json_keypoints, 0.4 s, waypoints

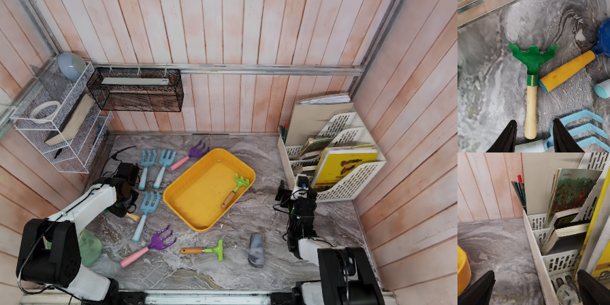R 371 -313 145, 97 -13 -20, -14 -99 -2, 85. L 313 336 79, 20 36 -91, 91 -42 3, 38. Camera -82 -72 933, 61 1 -79, 1 -100 0
{"right": {"points": [254.0, -297.4, 169.1, 377.7, -261.1, 145.9, 363.3, -365.2, 144.0]}, "left": {"points": [289.3, 293.2, 188.4, 339.2, 323.9, 79.8, 287.1, 348.2, 78.0]}}

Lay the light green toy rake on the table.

{"right": {"points": [265.0, -237.3, 203.2, 373.4, -220.2, 136.9, 347.1, -306.3, 133.0]}, "left": {"points": [285.8, 291.7, 238.8, 331.5, 323.9, 128.7, 278.8, 348.1, 129.2]}}
